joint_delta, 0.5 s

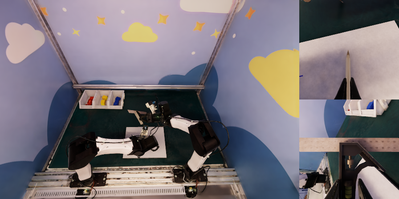R joints 25 96 54 9 -48 28, 328 -14 150, 18 91 -38, 49 -42 -77, 28. L joints -71 102 61 -26 -36 -48, 216 -20 67, 67 -10 -74, -23 -97 -8, 7. Camera -156 -26 891, 67 -5 -74, -4 -100 3

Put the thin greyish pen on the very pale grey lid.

R502443436713496704472 L461595575482402349493
